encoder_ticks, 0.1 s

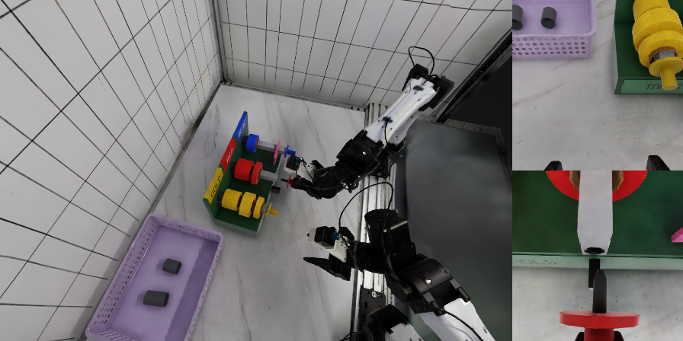R joints 57 100 73 -38 36 50, 298 -21 122, 68 -3 -74, -2 -100 2, 15. L joints -52 49 44 -45 -39 -36, 227 186 201, 81 -2 -58, -2 -100 1, 49. Camera 317 346 798, 15 -48 -86, -96 -28 -1
2698,3189,2873,1618,2453,2619,15,1460,2603,2551,1542,1607,1638,49

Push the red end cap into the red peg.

2695,3191,2883,1632,2458,2612,0,1459,2604,2549,1541,1605,1635,50
